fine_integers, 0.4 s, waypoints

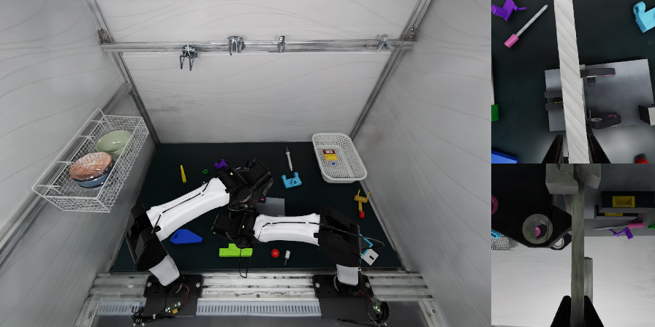R 255 40 135, 87 -9 -48, 10 99 0, 8. L 268 45 202, 48 -4 -87, -21 -98 -7, 23. Camera -134 37 862, 65 1 -76, 0 -100 -1
25453,4047,13521,1068,20732,-610,805,26777,4473,20199,-30108,3483,-7825,2299

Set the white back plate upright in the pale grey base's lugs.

25421,3804,13715,959,20755,-692,0,25714,4397,25611,-30477,1920,-8998,2276
